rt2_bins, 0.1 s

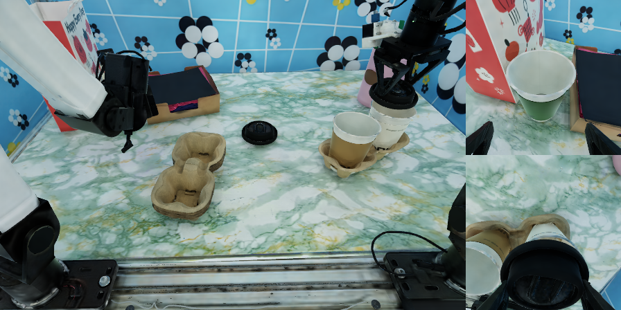R 317 -305 168, 6 0 -100, 40 -92 3, 69. L 383 283 98, 83 43 -36, 46 -89 0, 90. Camera -183 27 427, 75 0 -66, -2 -100 -1

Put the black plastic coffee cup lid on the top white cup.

0 128 126 127 128 129 128 82 127 128 127 128 129 128 15
